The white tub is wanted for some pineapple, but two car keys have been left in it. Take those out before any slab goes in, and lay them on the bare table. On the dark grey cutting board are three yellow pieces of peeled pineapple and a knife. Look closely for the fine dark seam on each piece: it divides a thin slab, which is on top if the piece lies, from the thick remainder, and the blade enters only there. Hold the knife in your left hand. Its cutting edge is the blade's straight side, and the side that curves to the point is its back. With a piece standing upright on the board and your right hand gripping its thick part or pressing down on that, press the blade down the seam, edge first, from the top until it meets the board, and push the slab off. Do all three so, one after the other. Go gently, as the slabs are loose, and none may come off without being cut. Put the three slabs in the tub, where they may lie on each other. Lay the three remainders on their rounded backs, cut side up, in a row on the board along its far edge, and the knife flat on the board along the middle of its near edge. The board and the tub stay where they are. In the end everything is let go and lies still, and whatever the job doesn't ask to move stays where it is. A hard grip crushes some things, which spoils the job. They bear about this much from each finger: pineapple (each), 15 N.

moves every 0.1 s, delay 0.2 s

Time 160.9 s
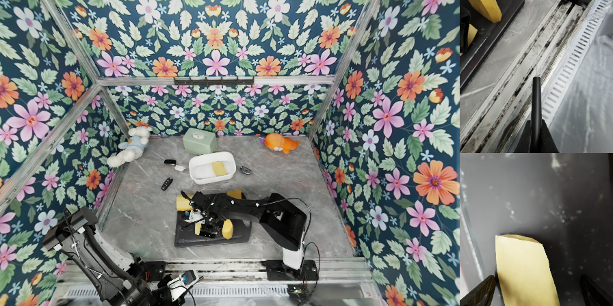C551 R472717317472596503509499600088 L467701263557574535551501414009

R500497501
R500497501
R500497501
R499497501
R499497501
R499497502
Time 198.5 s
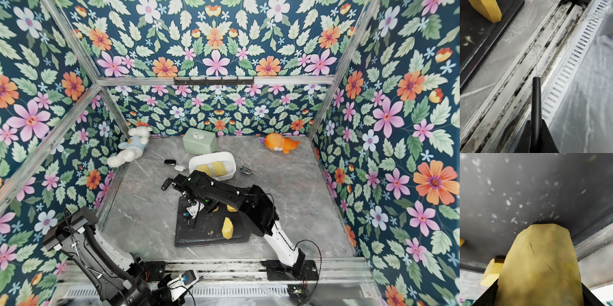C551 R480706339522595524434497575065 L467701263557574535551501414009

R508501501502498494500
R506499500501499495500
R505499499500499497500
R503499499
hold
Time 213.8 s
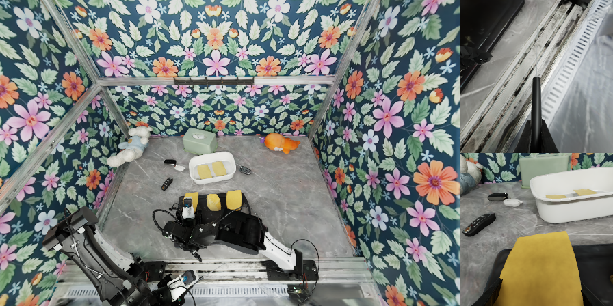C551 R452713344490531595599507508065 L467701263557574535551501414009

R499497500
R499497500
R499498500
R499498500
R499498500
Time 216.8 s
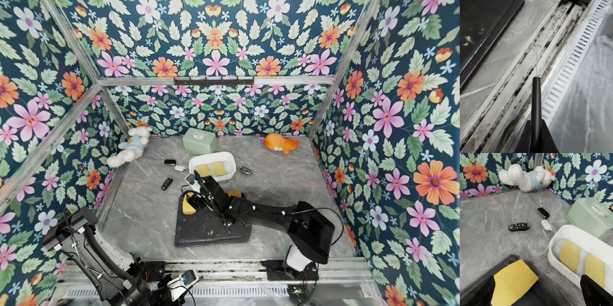C551 R461677346435542563562481576089 L467701263557574535551501414009

R509505480498463489500
R508498480499463491500
R508493481499463493500
R509496480498463493500
R511502479497463492500
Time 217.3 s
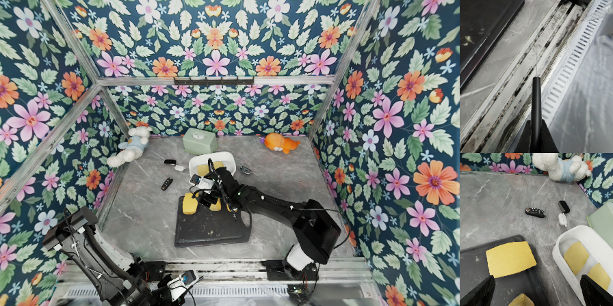C551 R467680346425555536526474593089 L467701263557574535551501414009

R512508477495463490500
R514513476494464490500
R516512475493464490500
R518511475493464491500
R519509475492465491500
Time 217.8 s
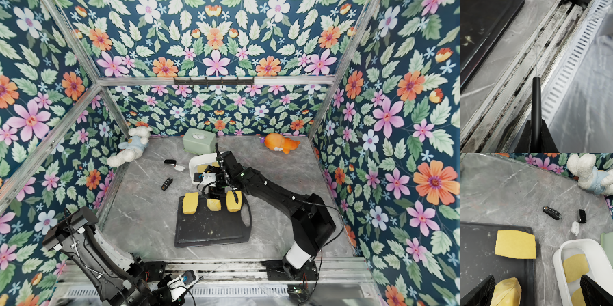C551 R470678346424563514493470595089 L467701263557574535551501414009

R521509474491465491500
R523509472490466491500
R524509472489467491500
R522512471488473493500
R518512472487479496500
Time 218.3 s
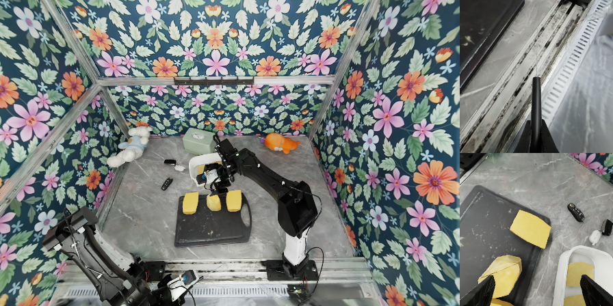C551 R475681346435575489455473585089 L467701263557574535551501414009

R515511474487485497500
R512508478487488499500
R509506483488490500500
R509507485489492499500
R508506486489493499500
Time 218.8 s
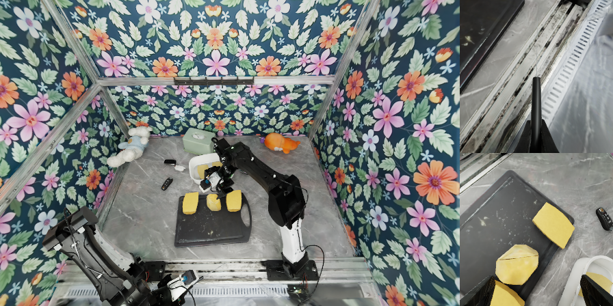C551 R480685343446580474435481574089 L467701263557574535551501414009

R508503486489496500500
R507501487490497501500
R507499487490499501500
R506499488490500501500
R505499488490500501500
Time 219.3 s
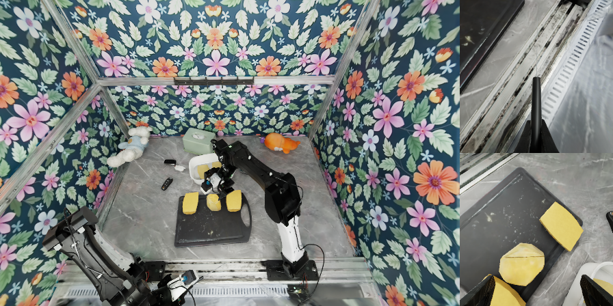C551 R481687342450581469430483569089 L467701263557574535551501414009

R505499489490500501500
R504499489491500502500
R501498491493500502500
R499497493495500503500
R498499494496500502500
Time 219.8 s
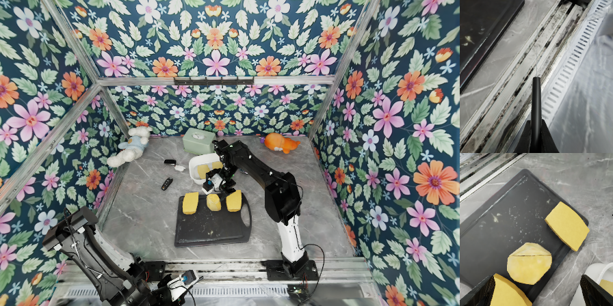C551 R483687341451580465430487570089 L467701263557574535551501414009

R499500496
R500501498
R501502499
R501502500
R501502500
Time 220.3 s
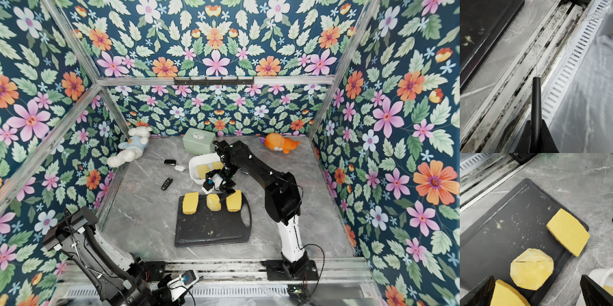C551 R482686339449577463430488571089 L467701263557574535551501414009

hold
hold
hold
R500503501501500499495
R500506501500500499495
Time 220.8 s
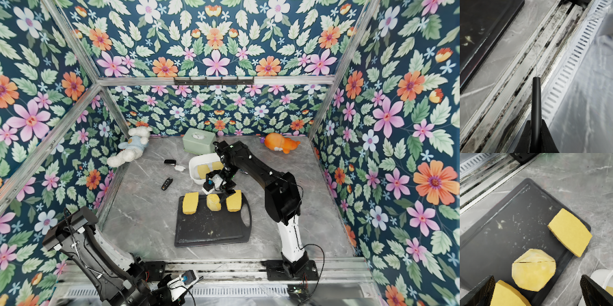C551 R482687339449577462430489571089 L467701263557574535551501414009

R500509501500501498495
R499511502
R499512503500501498500
R498512504500501497500
R498512504500501497500
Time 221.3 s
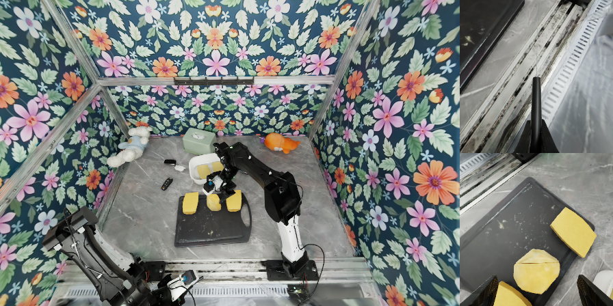C551 R483689338450577461430490571082 L467701263557574535551501414009

R498512503500501497500
R499511503500501497500
R500512503500501497500
R500513503500502496500
R499513502500501496500
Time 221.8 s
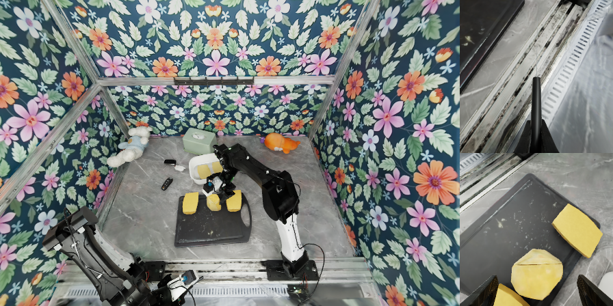C551 R482692339451577459430493571082 L467701263557574535551501414009

R499510502501501497500
R500511503501501497500
R500512503501501497500
R500513504501501497500
R500514503502501497500
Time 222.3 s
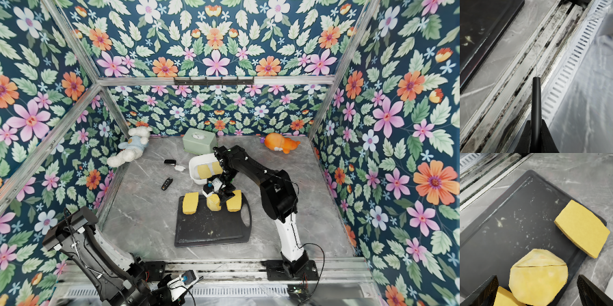C551 R482695339452577458431496572082 L467701263557574535551501414009

R500514503502501497500
R500513504502500497500
R499512505502500498500
R500513504502500497500
R500513504502500498500
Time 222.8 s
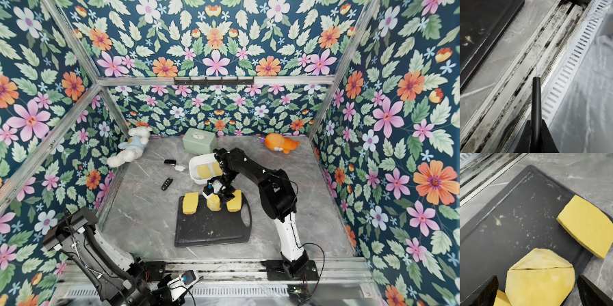C551 R482699339452577457431498573082 L467701263557574535551501414009

R500513503502500497500
R500514504502500497500
R500514503502500497500
R500514503502500497500
R500511503502500498500
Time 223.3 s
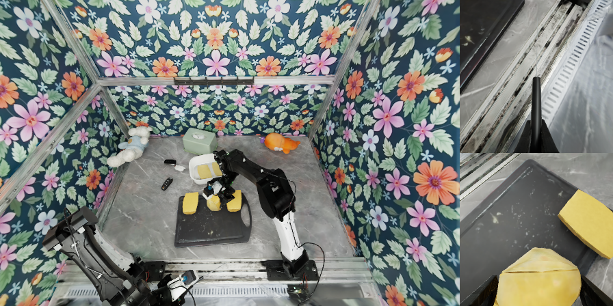C551 R482702339453577457431498573082 L467701263557574535551501414009

R500508504503500498500
R500506503503500498500
R500505503502500498500
R501504503502500498500
R500504503502500498500
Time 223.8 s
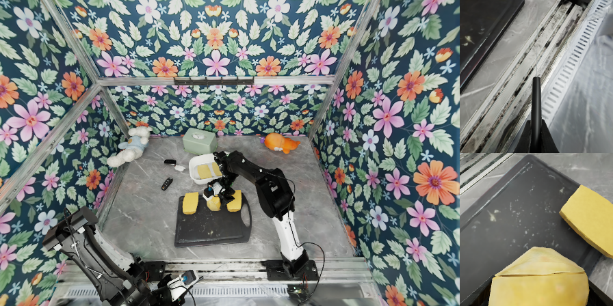C551 R482705339453577457431498572082 L467701263557574535551501414009

R500503503
R500503502
hold
hold
hold
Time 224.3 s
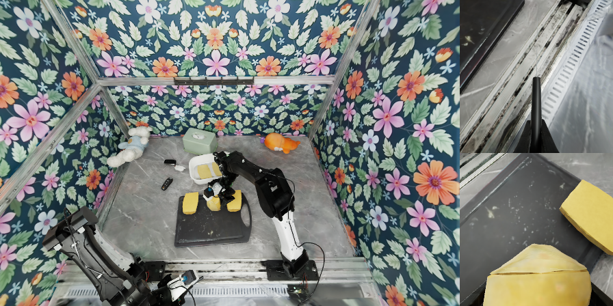C551 R483706340454578458431498573082 L467701263557574535551501414009

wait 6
R498499499500499500495
R497498499500498500495
R498498499500498500495
R499497499500498500495
R501498499500499500495
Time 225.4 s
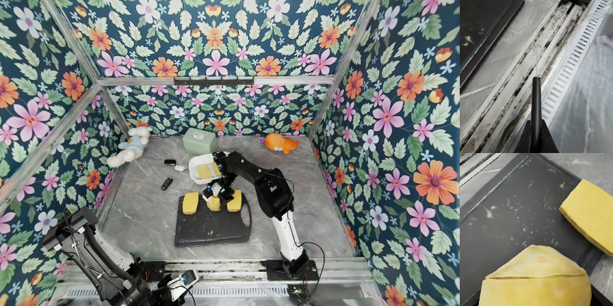C551 R482706340455579458431498572077 L467701263557574535551501414009

R502498499500499500495
R502498499500499500495
R501498499500499500495
R501498500500499500495
R501498500500499500495
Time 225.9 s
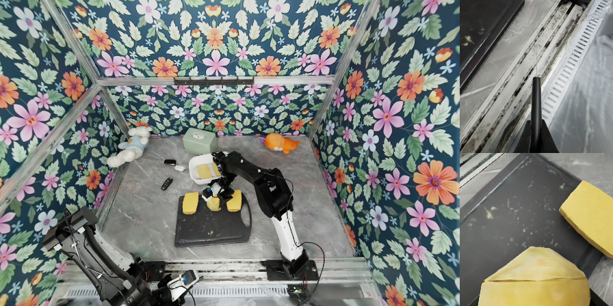C551 R482706340455579458430499572068 L467701263557574535551501414009

R501498500500499500495
R501498500
R500498500
hold
hold
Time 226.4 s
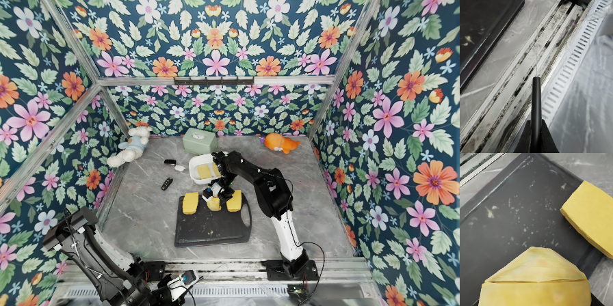C551 R482706340456579458429499571064 L467701263557574535551501414009

hold
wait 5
R499494500
R499489500
R499476493500506501500
R499467485500511501500
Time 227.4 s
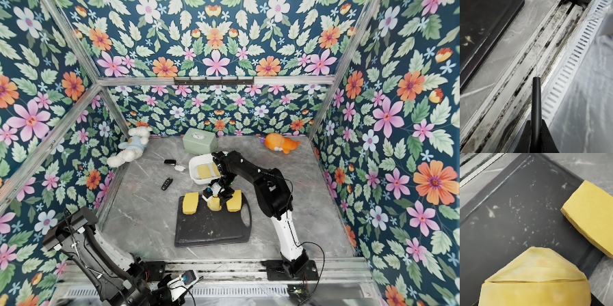C551 R482705340456579457429499571064 L467701263557574535551501414009

R499468473500518501500
R496469468502523503500
R493477468503526504500
R491485475504528504500
R492490483504530504500
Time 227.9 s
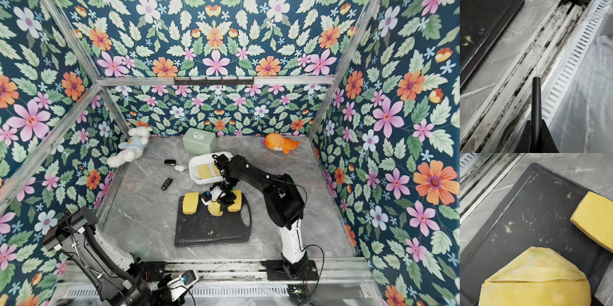C551 R484699329453580462441504580064 L467701263557574535551501414009

R495491488505531505500
R500490492506532505500
R504488495506532506500
R509487499507532506500
R512488502507532507500
